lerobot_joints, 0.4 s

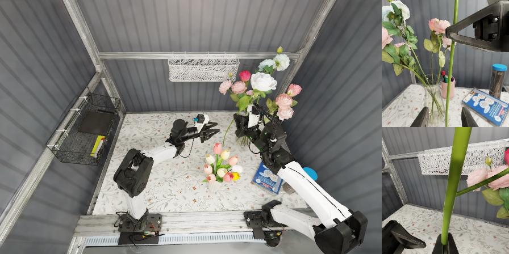R joints 21 61 54 6 -4 8, 350 -150 380, 90 44 -2, 43 -89 -15, 2. L joints -33 104 65 49 47 -3, 353 -70 300, 17 -98 11, -98 -18 -6, 35. Camera -122 65 891, 63 -2 -78, -3 -100 0
{"right_j1.pos": 20.8, "right_j2.pos": 60.5, "right_j3.pos": 53.7, "right_j4.pos": 6.3, "right_j5.pos": -4.3, "right_j6.pos": 8.2, "right_grip.pos": 2, "left_j1.pos": -33.1, "left_j2.pos": 104.0, "left_j3.pos": 64.8, "left_j4.pos": 48.5, "left_j5.pos": 46.6, "left_j6.pos": -3.0, "left_grip.pos": 37}

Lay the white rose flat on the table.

{"right_j1.pos": 23.5, "right_j2.pos": 63.1, "right_j3.pos": 53.8, "right_j4.pos": 6.5, "right_j5.pos": -2.5, "right_j6.pos": 7.0, "right_grip.pos": 0, "left_j1.pos": -33.1, "left_j2.pos": 104.0, "left_j3.pos": 64.8, "left_j4.pos": 48.5, "left_j5.pos": 46.6, "left_j6.pos": -3.0, "left_grip.pos": 36}
